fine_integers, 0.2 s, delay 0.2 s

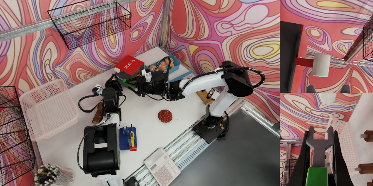R 373 -8 217, 82 54 -18, -11 -16 -98, 45. L 457 25 215, 82 -58 -1, 11 14 98, 37. Camera -49 218 805, 48 -33 -81, -59 -81 -1
37285,-826,21727,-16352,8001,-7654,4492,45720,2540,21504,13610,8667,6083,3735

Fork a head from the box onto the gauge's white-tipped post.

37623,-469,22909,-16154,7683,-7667,4444,45720,2540,21508,13608,8666,6083,0
